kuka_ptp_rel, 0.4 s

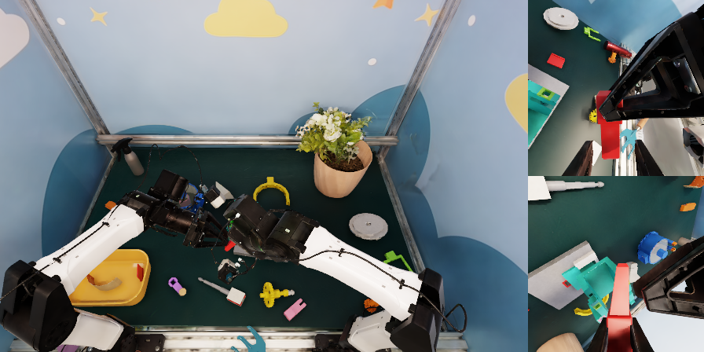R joints 58 81 80 -52 10 -96, 223 -8 241, 46 39 -80, 34 75 56, 20. L joints -24 84 67 -47 65 23, 219 40 234, -21 -89 -39, -81 -6 58, 39. Camera -117 -63 898, 63 0 -77, 0 -100 0

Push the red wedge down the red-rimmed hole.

R: GRIP(0.0)
L: PTP_REL {A1 -2.18, A2 -0.12, A3 -1.49, A4 5.11, A5 -1.20, A6 -4.04}
